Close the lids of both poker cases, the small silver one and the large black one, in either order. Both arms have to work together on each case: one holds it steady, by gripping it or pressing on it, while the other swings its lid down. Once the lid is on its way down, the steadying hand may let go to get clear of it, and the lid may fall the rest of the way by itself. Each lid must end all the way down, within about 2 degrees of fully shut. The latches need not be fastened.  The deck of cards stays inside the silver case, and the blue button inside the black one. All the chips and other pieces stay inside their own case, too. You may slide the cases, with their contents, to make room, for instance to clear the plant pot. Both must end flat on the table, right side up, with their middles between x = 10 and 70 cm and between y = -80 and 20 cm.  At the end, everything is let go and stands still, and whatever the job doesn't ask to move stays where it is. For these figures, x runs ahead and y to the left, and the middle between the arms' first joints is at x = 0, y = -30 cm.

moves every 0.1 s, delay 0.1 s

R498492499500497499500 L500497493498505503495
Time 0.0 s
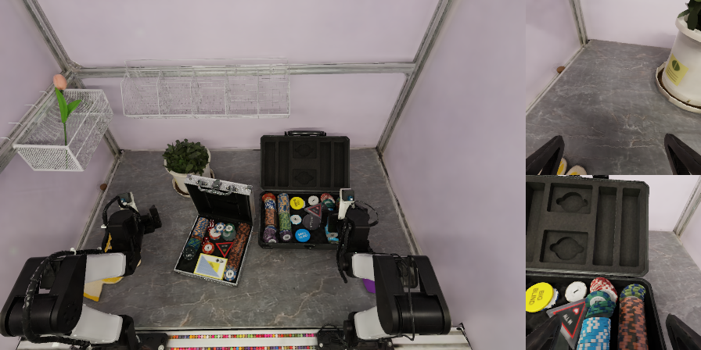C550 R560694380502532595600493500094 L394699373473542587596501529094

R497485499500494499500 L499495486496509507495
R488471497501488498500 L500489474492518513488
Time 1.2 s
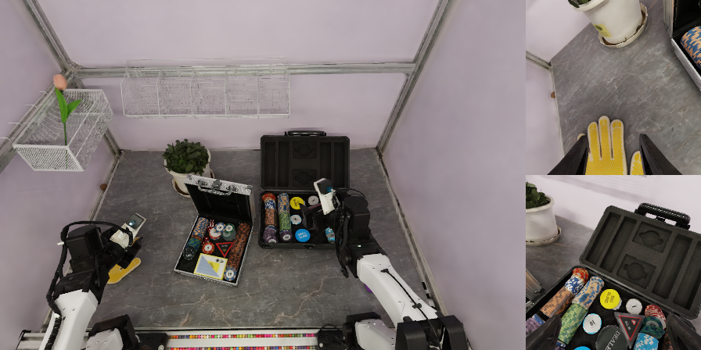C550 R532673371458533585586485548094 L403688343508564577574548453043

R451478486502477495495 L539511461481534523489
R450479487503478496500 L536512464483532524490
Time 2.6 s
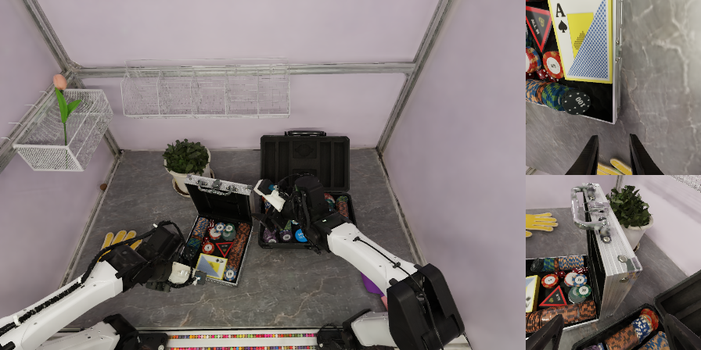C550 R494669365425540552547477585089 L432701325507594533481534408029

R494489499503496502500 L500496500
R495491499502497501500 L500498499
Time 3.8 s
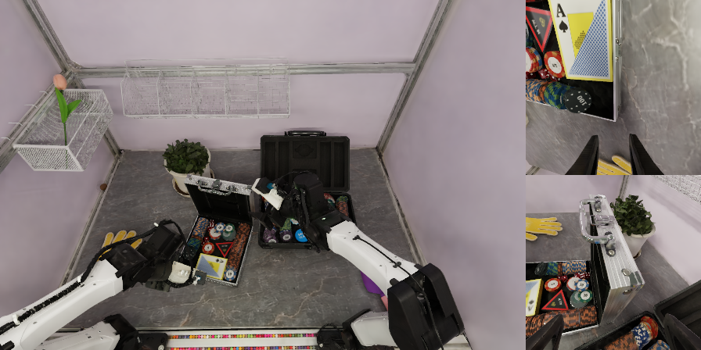C550 R492667365422538550544475586089 L432700325506594533479533408029

hold
R493503506 L502512503
R484506512 L503524507
R476509517 L504538511
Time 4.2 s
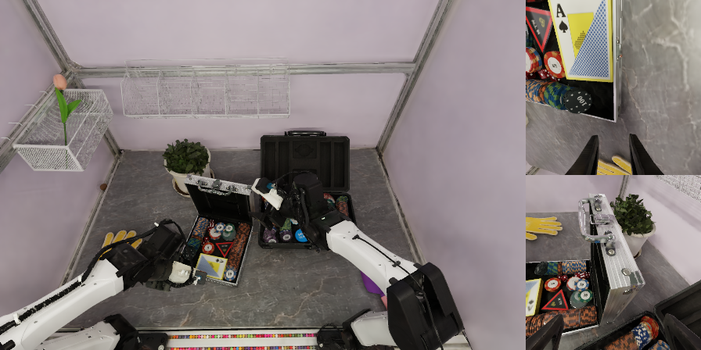C550 R490668366422540549543476587089 L433702326506594533479533408029

R472508520 L504546513
R475503520503502502500 L505539514503500498500
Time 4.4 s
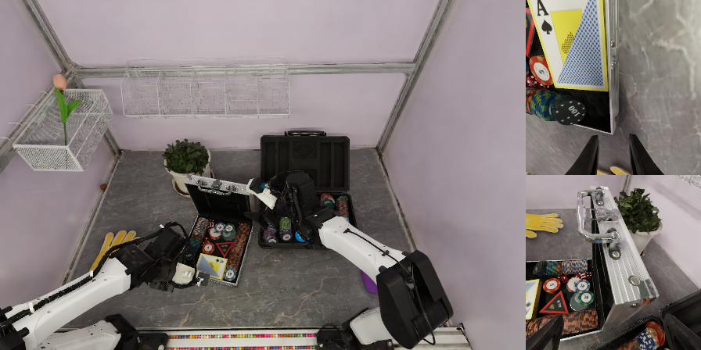C550 R486672368422541548541477588089 L433710326503595530477530407029

R479499519504503503500 L506529516504499496500
R486495512504503503495 L505515514505499496500
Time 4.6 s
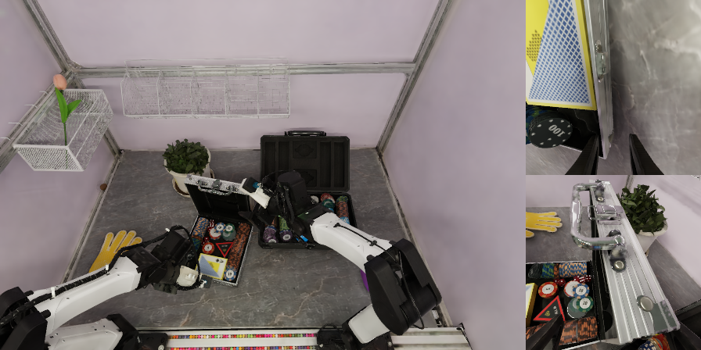C550 R482674370422542547541476588089 L433715327503595530477530407029

R492493505503503503495 L504508511504499496500
R495492501503503503485 L501504505503499497485
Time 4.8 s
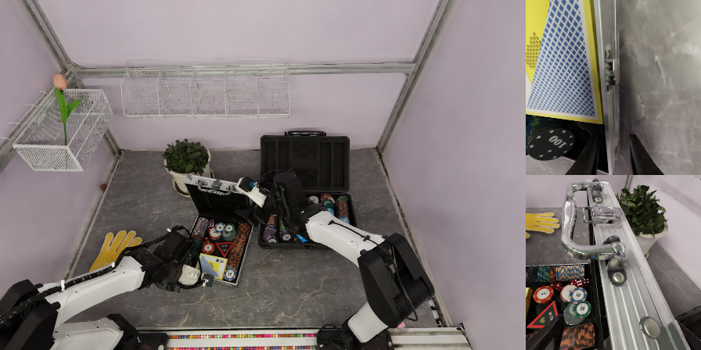C550 R481674371422541548541476588085 L434716330505594533478533408029

R496493500502503503487 L499504501501499498485
R498493497504501501477 L497504498500499499483
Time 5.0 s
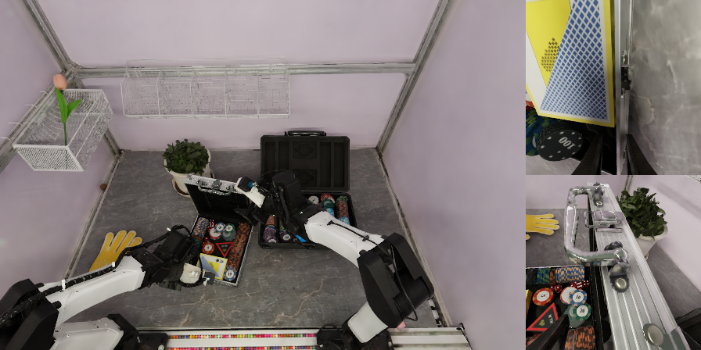C550 R480674371422540549542475587073 L435716330506594533478533408015

R499493493506500499483 L497502499500499499491
R499494485509498497487 L498500501
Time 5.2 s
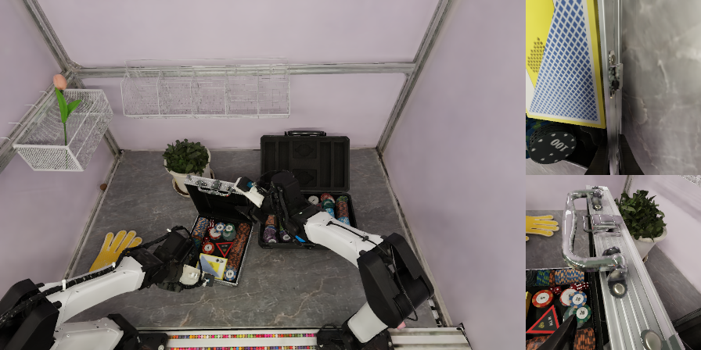C550 R479673371422540549542474587057 L434717329506595532478532408008

R498494477512496495495 L498498501
R498495470514495493500 L498498501
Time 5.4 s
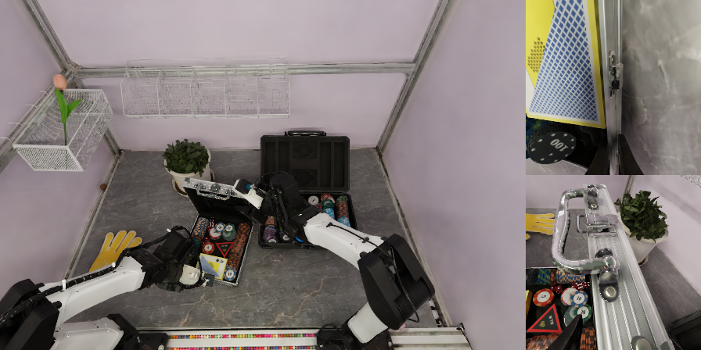C550 R479674367422540548539470587052 L434717329506595532478532408008

R497496468516495493500 L498498502
R498500468517495492500 L498498502
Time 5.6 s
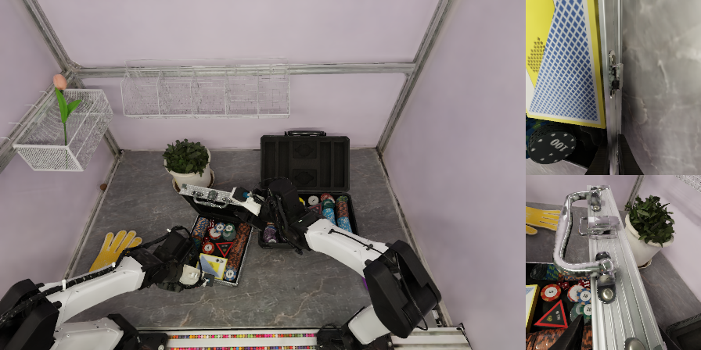C550 R477673362421540547534464587052 L434717329506595532478532408008

R498503470517496492500 L498498501
R499503473518497492500 L498499501
